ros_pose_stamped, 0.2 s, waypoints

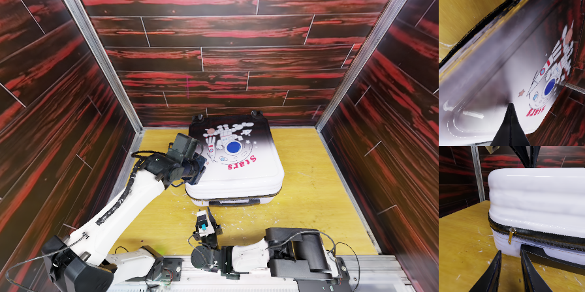R 178 120 106, 97 22 -10, 23 -97 8, 31. L 303 122 230, 48 -35 -80, 66 -46 60, 0. Camera -46 58 797, 63 0 -78, 0 -100 -1
right_pose: {position: {x: 0.1784, y: 0.1202, z: 0.1062}, orientation: {x: -0.734, y: -0.111, z: -0.669, w: 0.048}}
right_gripper: {position: 0.0311}
left_pose: {position: {x: 0.3029, y: 0.1224, z: 0.2304}, orientation: {x: 0.842, y: 0.439, z: 0.141, w: 0.281}}
left_gripper: {position: 0.0000}

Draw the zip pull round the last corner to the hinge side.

right_pose: {position: {x: 0.1781, y: 0.1209, z: 0.1080}, orientation: {x: -0.737, y: -0.091, z: -0.666, w: 0.068}}
right_gripper: {position: 0.0300}
left_pose: {position: {x: 0.3019, y: 0.1259, z: 0.2227}, orientation: {x: 0.844, y: 0.439, z: 0.139, w: 0.274}}
